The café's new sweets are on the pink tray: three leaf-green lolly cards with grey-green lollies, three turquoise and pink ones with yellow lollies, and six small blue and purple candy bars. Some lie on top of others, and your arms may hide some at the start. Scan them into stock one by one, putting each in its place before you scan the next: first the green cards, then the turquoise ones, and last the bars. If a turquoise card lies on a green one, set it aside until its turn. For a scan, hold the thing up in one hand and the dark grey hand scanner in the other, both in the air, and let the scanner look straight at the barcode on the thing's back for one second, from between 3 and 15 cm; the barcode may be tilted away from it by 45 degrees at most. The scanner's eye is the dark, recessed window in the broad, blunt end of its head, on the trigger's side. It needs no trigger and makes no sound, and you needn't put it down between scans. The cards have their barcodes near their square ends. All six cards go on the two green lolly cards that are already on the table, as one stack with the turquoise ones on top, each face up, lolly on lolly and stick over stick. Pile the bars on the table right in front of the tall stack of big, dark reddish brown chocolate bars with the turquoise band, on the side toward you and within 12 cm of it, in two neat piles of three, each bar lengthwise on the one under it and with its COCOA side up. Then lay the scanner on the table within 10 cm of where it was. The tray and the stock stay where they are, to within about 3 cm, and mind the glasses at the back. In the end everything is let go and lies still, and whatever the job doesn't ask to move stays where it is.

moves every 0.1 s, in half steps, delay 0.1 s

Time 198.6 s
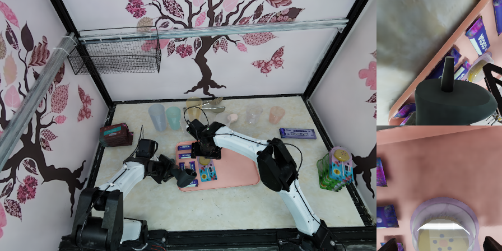C552 R509712367490598517599510496081 L477706345557578526546444568033

R511534489476502494500
R517544483476502492500
R514538482480502493500
R508532486486502497500
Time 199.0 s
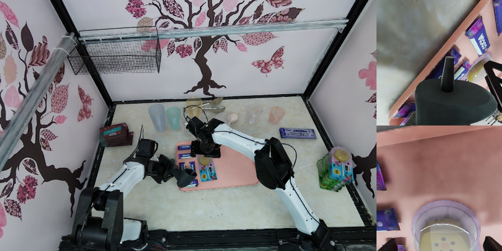C552 R510715366492599510600508495081 L477706345557578526546444568033

R503528490489500498500
R503526492491500499500
R503526492490500497500
R503526492490500497500
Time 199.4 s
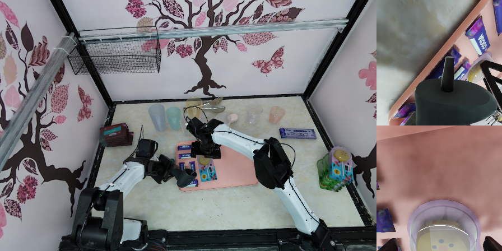C552 R510715366492599509600508494081 L477706345557578526546444568033

R503526492490500497500
R503524492490500497500
R504524494491500499500
R504518494493500498500
R503508497
